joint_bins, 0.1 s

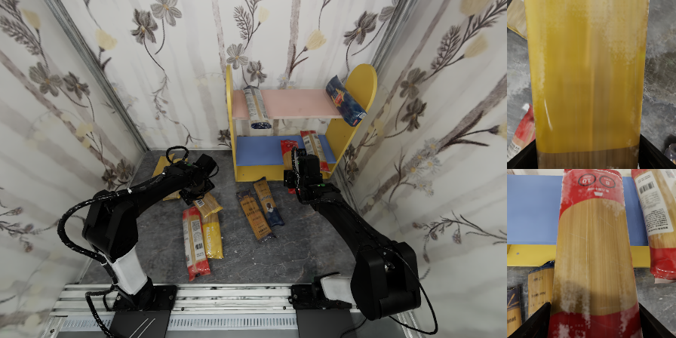R joints 10 80 57 -15 6 5, 410 -245 196, 78 3 -63, 5 -100 0, 73. L joints -26 108 84 -56 -16 -69, 373 173 104, 28 19 -94, 67 -74 5, 84. Camera -58 -61 800, 64 -1 -77, -1 -100 1

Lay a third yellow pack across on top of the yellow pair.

126 146 145 127 127 127 89 142 136 139 126 129 122 208
